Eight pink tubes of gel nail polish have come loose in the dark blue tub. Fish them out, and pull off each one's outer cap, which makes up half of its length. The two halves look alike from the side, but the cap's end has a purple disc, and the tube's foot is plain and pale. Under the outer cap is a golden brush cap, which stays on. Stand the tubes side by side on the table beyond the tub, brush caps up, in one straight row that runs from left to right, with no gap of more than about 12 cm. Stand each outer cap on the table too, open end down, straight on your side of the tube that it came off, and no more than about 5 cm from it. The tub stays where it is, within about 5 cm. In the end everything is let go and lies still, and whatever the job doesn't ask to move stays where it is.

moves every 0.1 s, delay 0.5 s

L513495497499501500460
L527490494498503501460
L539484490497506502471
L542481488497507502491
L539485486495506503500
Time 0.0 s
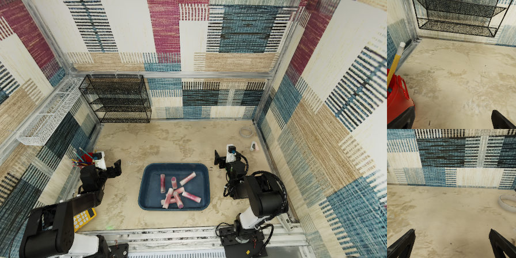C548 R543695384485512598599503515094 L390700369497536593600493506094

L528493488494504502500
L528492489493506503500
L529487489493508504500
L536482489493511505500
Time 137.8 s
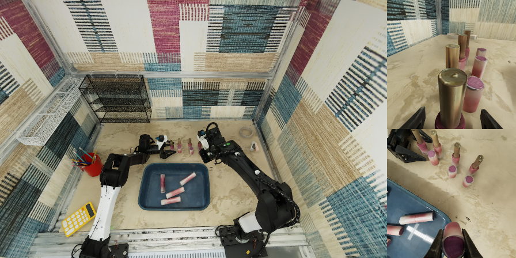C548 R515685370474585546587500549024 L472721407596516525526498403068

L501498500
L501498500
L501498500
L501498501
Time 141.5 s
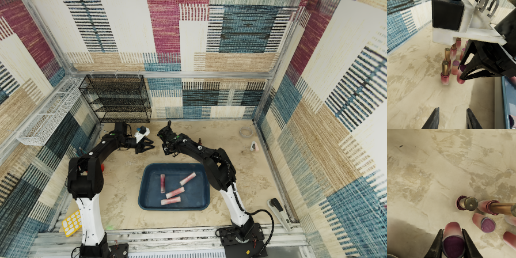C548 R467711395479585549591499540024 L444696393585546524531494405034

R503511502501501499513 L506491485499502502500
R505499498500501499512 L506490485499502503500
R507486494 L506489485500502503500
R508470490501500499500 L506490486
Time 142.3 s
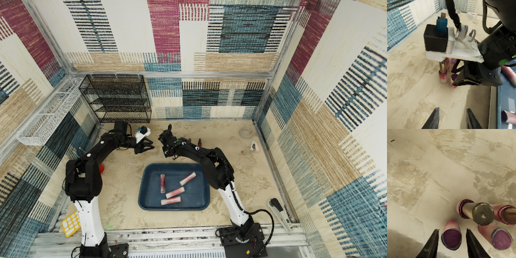C548 R466716396478584550592500540035 L444694391582552524532495405034

R516452485507492500508 L515494470497501510500
R520453482508489500505 L519494463495501514500
R525458482510485501500 L521496459494500517500
R527464482512481501500 L519501457492499519500
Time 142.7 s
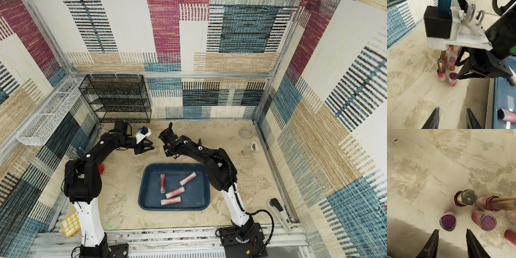C548 R469706393479584550592500540035 L444693389581554524532495405034

R522474489511484501500 L513505463492498516500
R519477492513482502500 L512507462492497517500
R517478493515480504500 L512508460491496519500
R515481492513482504500 L511506464492497516500
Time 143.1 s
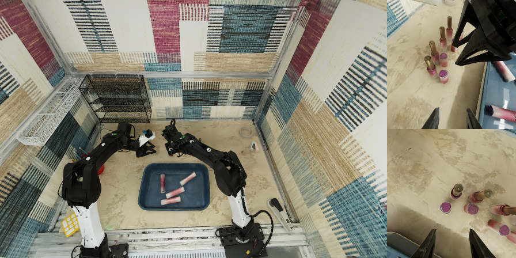C548 R474695388474581553588497548043 L450693382574564522530497405034

R516476493515481504500 L513504462493497517500
R515473493516479505500 L511505460492496519500
R512477492514481504500 L507505464493496517500
R515477491515480504500 L510505460492496518500
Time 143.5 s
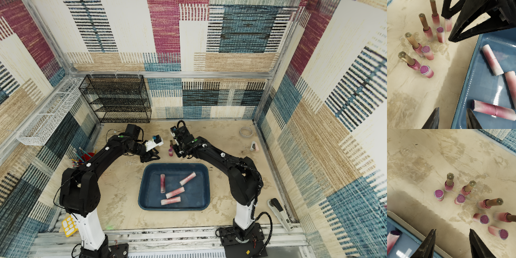C548 R483692384467578554580492560043 L455695371561578517531496405034

R515478490516478505500 L508505460492495519500
R513482488513481504500 L506503465493495517500
R515480488515480504500 L509502463493496518500
R515478487516477504500 L509501463493495520500
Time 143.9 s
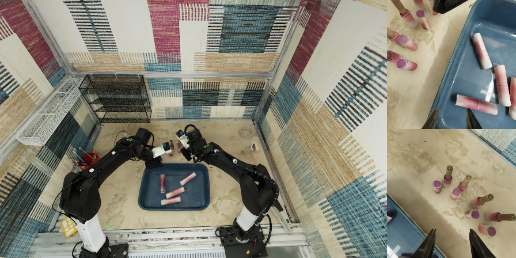C548 R492690381458572556570486570043 L461697361546588512531497405034

R511482486514479503500 L507500471495495516500
R516481486515478503500 L508509467492495519500
R517481482516475504500 L505518465490494523500
R511485483513479503500 L502516473491495519500
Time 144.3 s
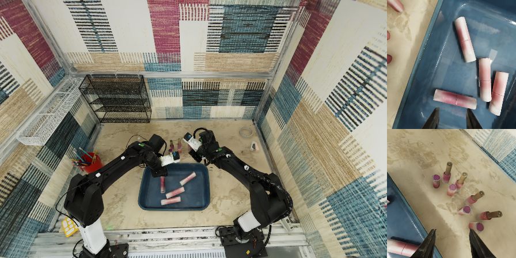C548 R499687379449566556560480578043 L465700350529595506533496406034

R514484482514478503500 L502520473491496520500
R513485479514476503500 L497521476491495521500
R511488479511479503500 L497518482493496518500
R512490478510480502500 L495519484494497515500
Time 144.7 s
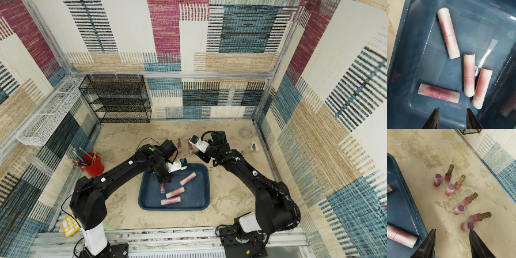C548 R507684376439559553546472584043 L470700341513599504535499407034

R508491477509480502500 L491514488495497512500
R509492477508481502500 L491511493496497510500
R509491480507484503500 L493511494496498509500
R502490482506486503500 L494508493496499508500
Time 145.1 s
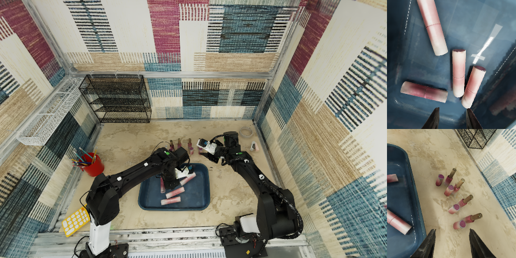C548 R515681375431552550534462586043 L474706336497600498537499407034

R500489484505488503500 L495505493497500506500
R501488487505489503500 L496502492497500505500
R503488489505490503500 L496501492497500504500
R504488490505490503500 L496501492497500504500
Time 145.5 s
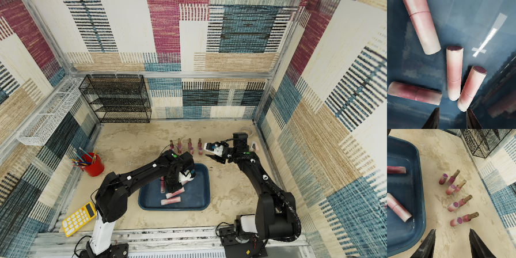C548 R519681372424549544522456587043 L473710334489599495539500408034

R503490489504490503500 L496502492497500504500
R502492490502491503500 L496502493498500503500
R499494491501493503500 L497501496
R497494492500495503500 L498501498
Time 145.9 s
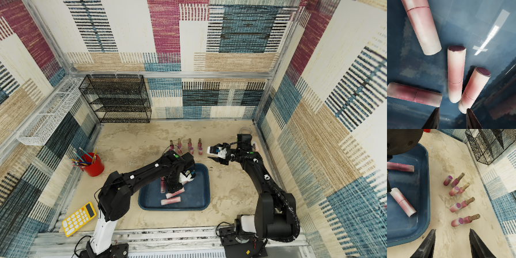C548 R521680369421547540515452586043 L473710334487599494540500408034

R496494493499496503500 L498501499
R496494494499497503500
R496494494499497503500
R497495496499498503500
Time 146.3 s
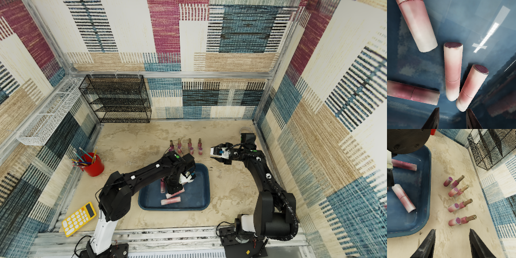C548 R523678368419545537510448585043 L472711333485599493540499408034

R498496497
R499497498
R500498499
hold
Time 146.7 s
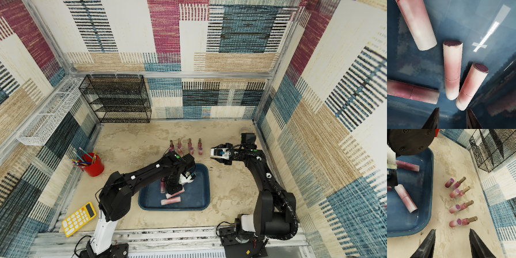C548 R523678367418545535509449585043 L472711333484598492540499408034

hold
hold
hold
hold
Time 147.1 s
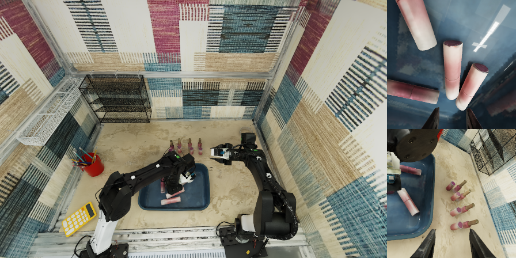C548 R522677366416543534508449586043 L472711333484598492540499408034

L502507503
L503514506501500498500
L504521507
L503525507
L504523507
L504519506
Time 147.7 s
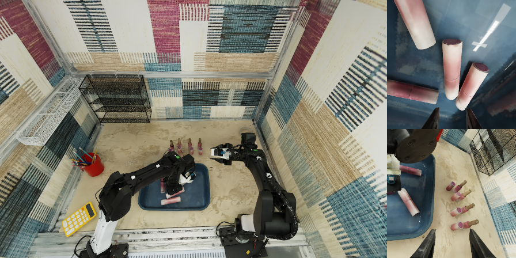C548 R522677366416543534508450586043 L472711332484598492540499408034

L504515505
L502513505
L501512504
L501510504
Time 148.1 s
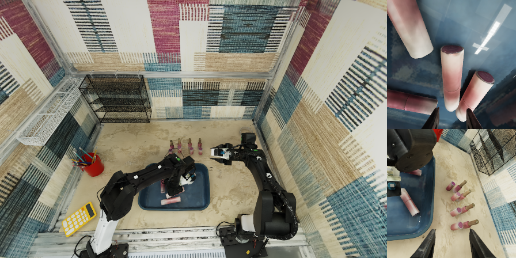C548 R522677366416543534508450586043 L472717333484598492540499408034

L501510503
L501510503
L500511503
L500509502
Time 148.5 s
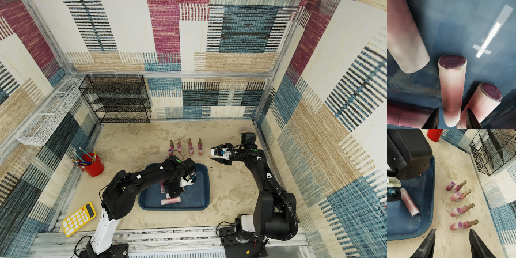C548 R522677366416543534508449586043 L473721333485599493540500408034

L500507502
L500504502
L500503502
L500503502
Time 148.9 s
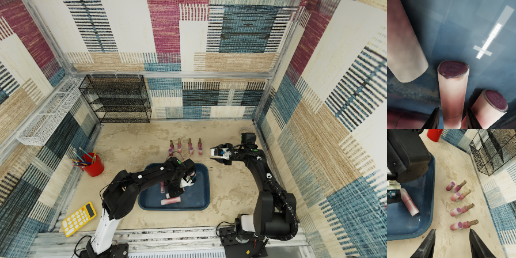C548 R522677366416543534508449586043 L473723334485599494540500408033

L500503502
L499503502
L499501502
L500500501
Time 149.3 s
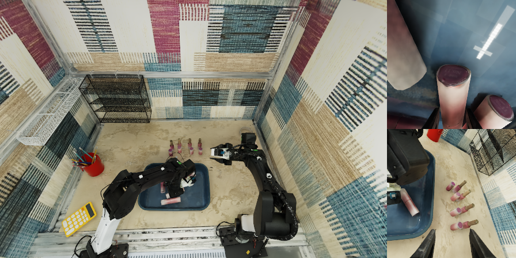C548 R522677366416543534508449586043 L473724334485599494540500408033

hold
hold
hold
L501499500500499499467
L501499500500499499467
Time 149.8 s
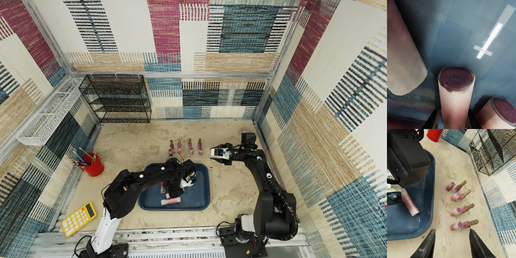C548 R522677366416543534509449586043 L473725334485599493540500408033

L500499500500499499477
L500499499500499500477
L500499499500499500477
L500485500503500500490
L499470500506500500490
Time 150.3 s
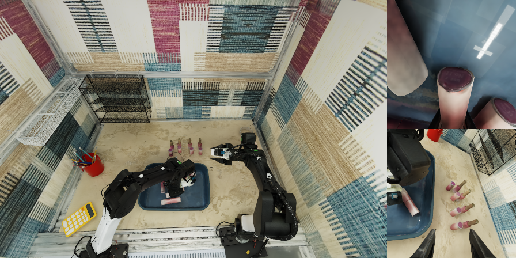C548 R522677366417543534509449586043 L473725334485599493540500408024

L498456499510500499490
L498442498515501498490
L499435498518502498490
L496439493522503499490
L492447490525502500490
L488455488528502500490
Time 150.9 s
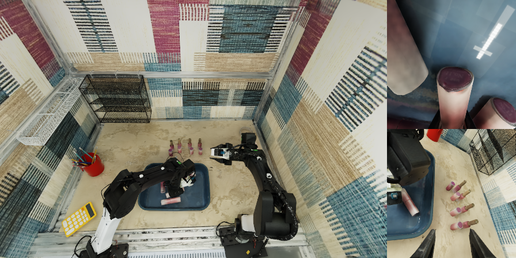C548 R522677366417543534509449586043 L472723334485599494540501408024

L491457492531501498490
R492497490502496502500 L494459496533501497490
R485493480504492504500 L495461498534500496490
R477490469505487506500 L496464500533500495490
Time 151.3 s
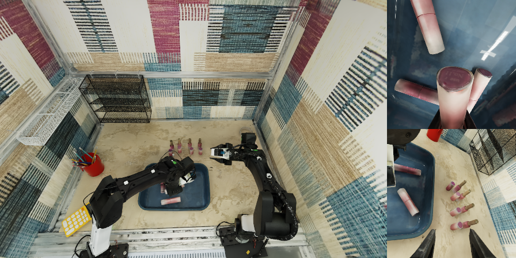C548 R522677366417543534509449586043 L472706332488599512537516409024

R470491460504484507500 L497466501531499495490
R469493459504482508500 L498467503528499494490
R470493458504482508500 L499467503527499494490
R471492458504482509500 L497467501527499494490
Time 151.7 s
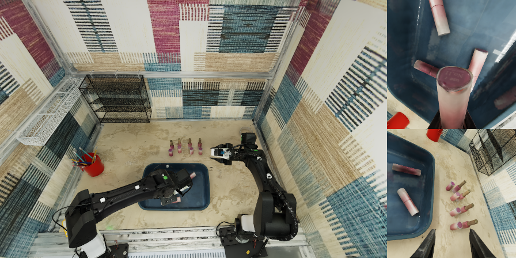C548 R522675366416542535508447584043 L468697325489592537532539413024

R471492459504483509500 L497467500526499494490
R471492459504482509500 L497466499527499493490
R471491460504483509500 L496465499527499493490
R473491462503484508500 L496466499526499493490
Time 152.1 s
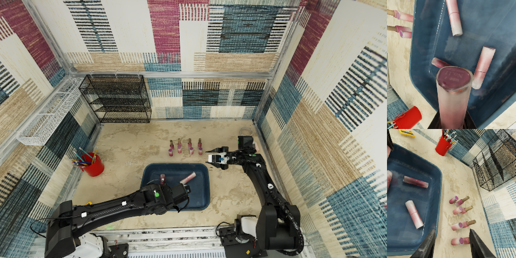C548 R513671356410536525500442582043 L466692323491582557530556423024

R473492461503484508500 L496465498526499493490
R473491462503484508500 L495464497527499492490
R475493464502484508500 L495465496526499492490
R475493464502484508500 L494463496527499492490
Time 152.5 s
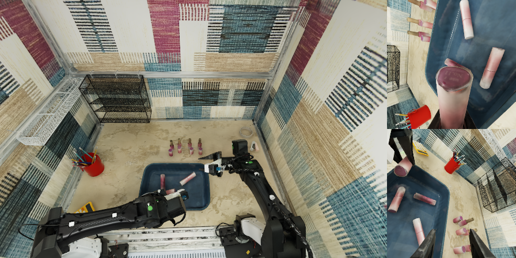C548 R504667344405528512490436576043 L464687320495569572528570434024

R475494464503484508500 L494462496527499492490
R476495466503485507500 L494464495526499492490
R480496471504487506500 L494466495524499492490
R484498477503489506500 L494468496522499492490
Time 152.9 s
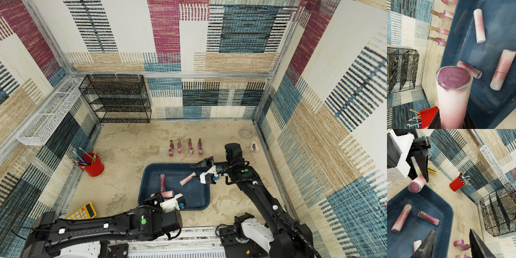C548 R496664332402521497483430570043 L463682317499554584527581448024

R486502480503491505500 L495471497519499492490
R488504483502492503500 L495472497517499492490
R490505486501494502500 L496474498515499492490
R493506492500496501500 L497478499512499492490
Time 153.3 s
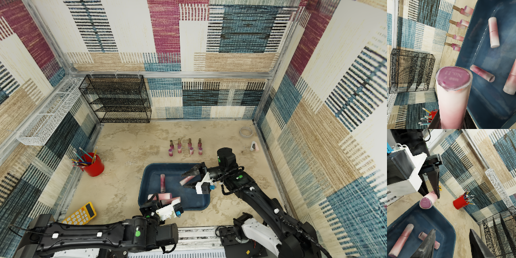C548 R488661321403514482477426563043 L461677314502537593527589463024

R494509494499497500500 L498481499510498493490
R494511494499497500500 L499483499508499493490
R493512492499496500500 L499484499507499494490
R492512491499496500500 L500485500506499495490
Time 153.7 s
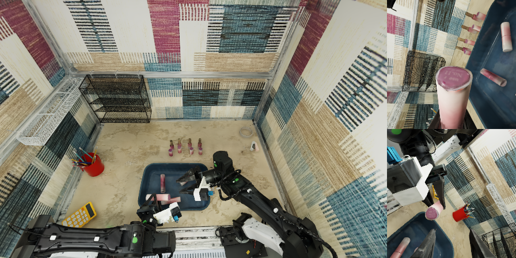C548 R484659316404510474476422558043 L460673313503526596528592474024

R492511492499496500500 L500487500505499495490
R494511495499497499500 L500489500503499495490
R496511498 L500492500502500496490
R497511499 L501494500
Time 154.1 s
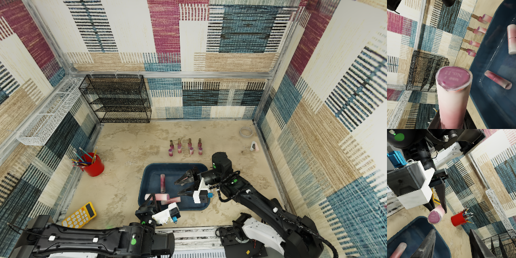C548 R483659314405508471476420555043 L460672313503522597530593478024

R497510498 L501496500
R497510498
R497510498
R498510499
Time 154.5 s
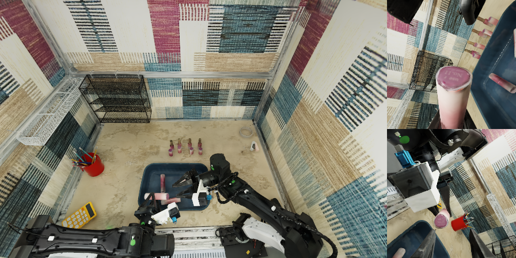C548 R482659312406508468475420554043 L460670313503518598533593482024

R499507500
R500503500
R500501500 L501502500
L501502500
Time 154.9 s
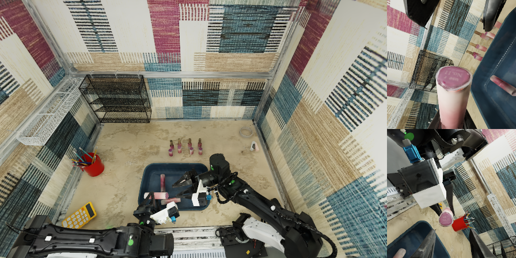C548 R481660312406508467474420554043 L460668313504517598535592483024

L501502500
L500502500
L500502500
R494500496500499502500 L500502500
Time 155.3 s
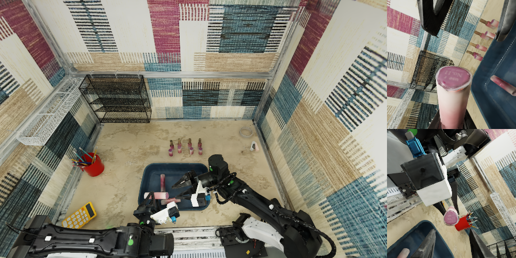C548 R481661312406509467473421555043 L460668313504517598535592482024

R487501493500498503500 L500502500
R483502493499498503500 L500502500
R483500497 L500502500
R485498500
R488497501499501502500
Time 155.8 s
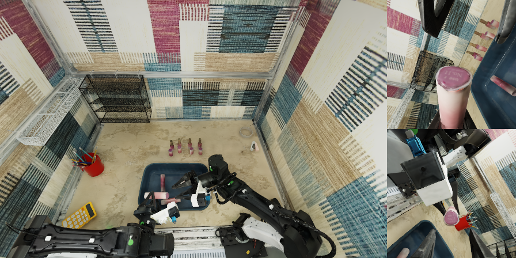C548 R481661311406508467474420554043 L460668313504517598535592482024

R490497502
R491498503
R491498502
R491498502
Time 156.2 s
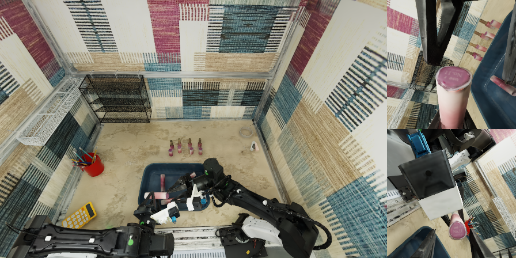C548 R476663308407507463473420554043 L460668313504518598535592482024

R492497502
R494496502
R496494502
R498494503
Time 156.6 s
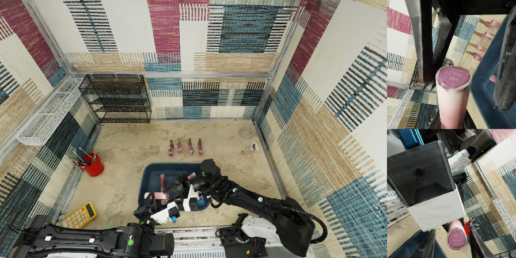C548 R473664308407506463473420554043 L460668313504518598535592482024

R498494503
R498494503
R498494503
R499494502
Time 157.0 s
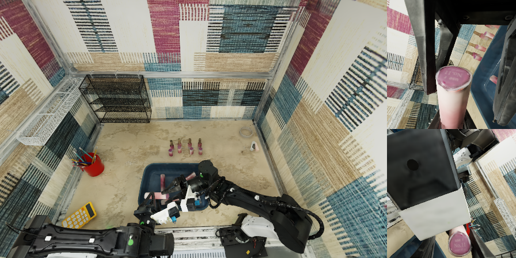C548 R471665308407506463473420554043 L460668313504518598535592482024

R499494502
R499494502
R499495501
R500497501
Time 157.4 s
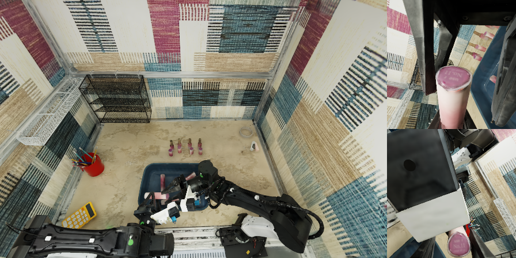C548 R471665308407506463473420554043 L460668313504518598535592482024

hold
hold
hold
R500500500500500500460
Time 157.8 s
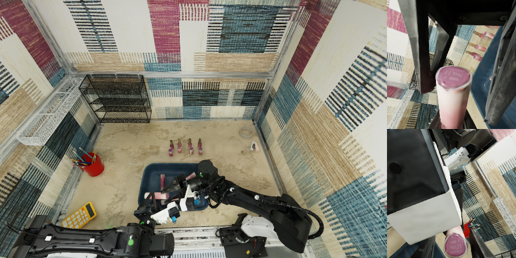C548 R471664308407505464474421555043 L460668313504518598535592482024

R500500500500500500460
R500500500500500500477
R500500500500500500477
R500500500500500500477
hold
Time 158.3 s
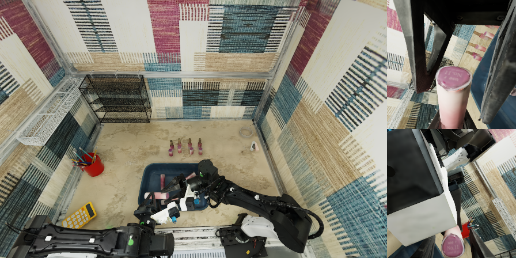C548 R471664308407505464474420555024 L460668313504518598535592482024

hold
R505498499 L494503501499498501490
R511496498 L488506502499497501490
R517493496 L481508503498496501490
R521489496502501501490 L476508503498495503490
R524488495502500502490 L470509504498494505490
R522488496503499503490 L468508505499494509490
R517493497503499503490 L473506504499496507490
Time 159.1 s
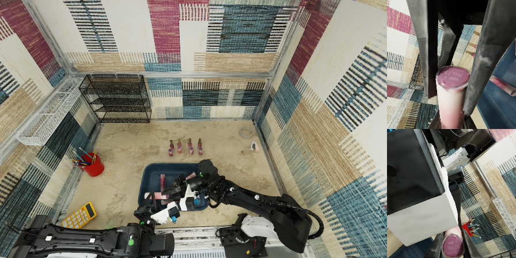C548 R471664308407506464473421556024 L460669313504518598537591482024

R511499498502498501490 L482506501498499505490
R511502500 L486502501
R512503500 L488499501
R512502499 L489499502
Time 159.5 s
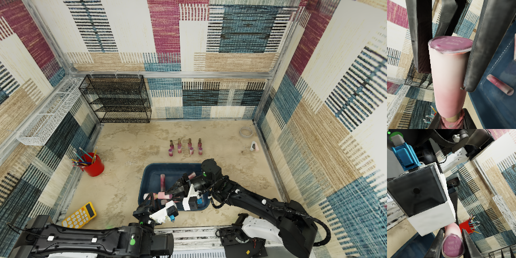C548 R476660309406506467475421557024 L455671314499519598539591483024

R512501498500497500490 L489500502
R509502497500497500490 L492499502
R507502496501497500490 L495498502
R505503495500497499490 L497497502
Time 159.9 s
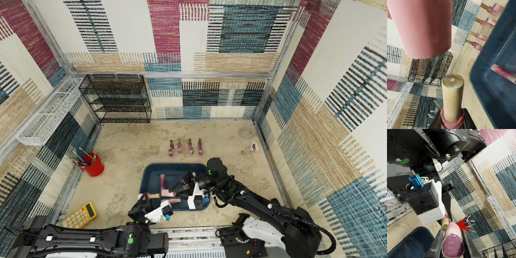C548 R478659310406505467476420556024 L451673314498520598534592482024

R504503495 L498497501
R503502496 L498497501
R503501496 L498497501
R503501497 L498497501
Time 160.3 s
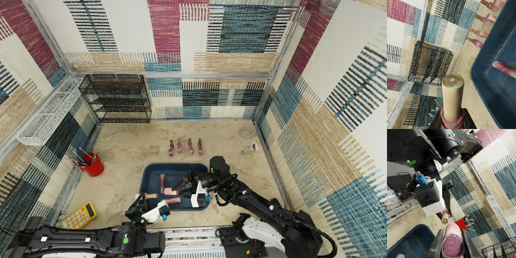C548 R481659310406505467477420555024 L449674315498520598533592482024

R502500498 L498497501
hold
hold
hold
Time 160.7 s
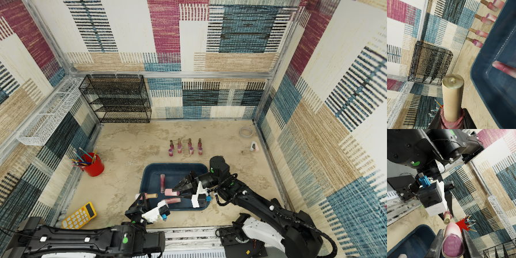C548 R481659310406505466475421555024 L449674315498520598533592481024

hold
hold
R502503508496507499490 L499501505497501497490
R504506516491513498490 L498502511495501495490
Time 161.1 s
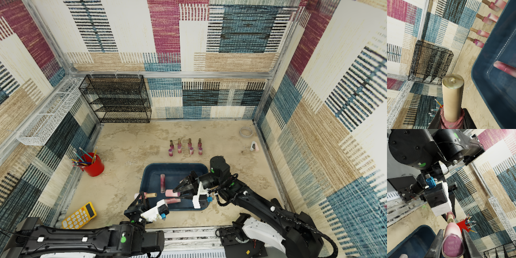C548 R482659309407506465474420555024 L449673315498520598534592482024

R505509522487519496490 L497502520490503491490
R505514525484521495490 L502502527487506489490
R505515527482523494490 L506504533484510487490
R505516529481524494490 L511505536482514486490
R506516529481524494490 L515506537482518486490
